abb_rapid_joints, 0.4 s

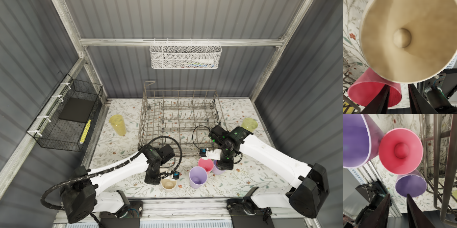R joints 37 77 63 -79 -1 -35, 159 -179 143, -6 -1 -100, 95 -30 -6, 34. L joints -52 76 51 -66 0 46, 121 146 91, -2 2 -100, -99 14 2, 34. Camera -118 68 884, 63 -1 -77, -2 -100 0
T_ROB_R: MoveAbsJ [36.6,77.0,63.4,-79.0,-1.0,-35.4], vmax, fine, tool0;
T_ROB_R: g_MoveTo 33.5;
T_ROB_L: MoveAbsJ [-51.9,76.2,51.0,-66.2,0.4,45.6], vmax, fine, tool0;
T_ROB_L: g_MoveTo 34.4;

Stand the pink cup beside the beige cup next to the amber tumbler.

T_ROB_R: MoveAbsJ [37.0,75.9,62.8,-79.0,-1.8,-36.6], vmax, fine, tool0;
T_ROB_R: g_MoveTo 34.0;
T_ROB_L: g_MoveTo 33.5;
